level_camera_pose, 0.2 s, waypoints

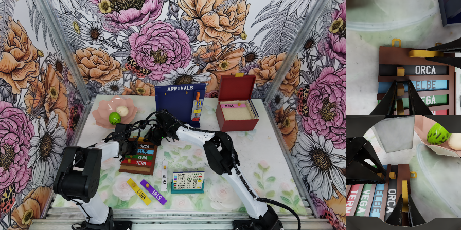R -129 853 557, -78 63 7, 10 0 100, 10. L -188 861 502, 16 88 45, 99 -14 -8, 20. Camera 887, 1 76 65, 100 -2 0
R468713389422563507510500600010 L453715376516588545599486492020

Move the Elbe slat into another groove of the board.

R468713389422563507510500600000 L453714375517588545598485491026
